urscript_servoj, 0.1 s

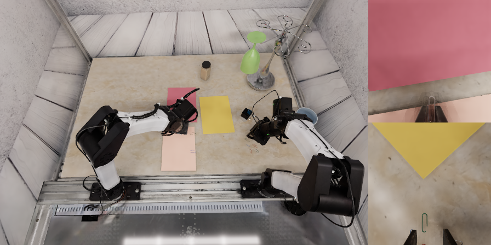R joints -7 69 35 -43 -22 -55, 223 -270 57, 27 33 -90, 77 -64 -1, 29. L joints -49 105 61 -28 -13 -36, 282 49 17, 37 -5 -93, -17 -99 -1, 7. Camera -122 9 825, 47 1 -88, -1 -100 -2
servoj([-0.1216, 1.2000, 0.6132, -0.7591, -0.3773, -0.9520]) # right
rq_move(179) # right
servoj([-0.8491, 1.8338, 1.0633, -0.4970, -0.2278, -0.6354]) # left
rq_move(237) # left

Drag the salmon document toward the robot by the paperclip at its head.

servoj([-0.0925, 1.2053, 0.6136, -0.7475, -0.3839, -0.9432]) # right
rq_move(165) # right
servoj([-0.8466, 1.8304, 1.0574, -0.4924, -0.2205, -0.6346]) # left
rq_move(197) # left
